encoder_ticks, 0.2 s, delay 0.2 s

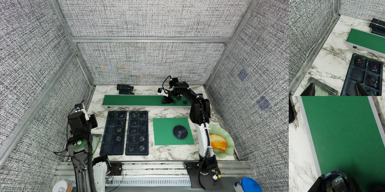R joints 13 140 125 -61 -27 -55, 496 -106 67, 11 49 -87, 95 -30 -5, 36. L joints 20 37 51 -47 -2 -1, 220 393 267, 78 32 -54, 38 -93 0, 52. Camera -131 69 885, 64 -1 -77, -1 -100 1
2198,3640,3469,1355,1742,1426,36,2279,2471,2629,1518,2026,2040,52

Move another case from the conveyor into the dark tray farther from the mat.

2333,3447,3227,1466,1769,1515,25,2279,2471,2629,1518,2026,2040,52
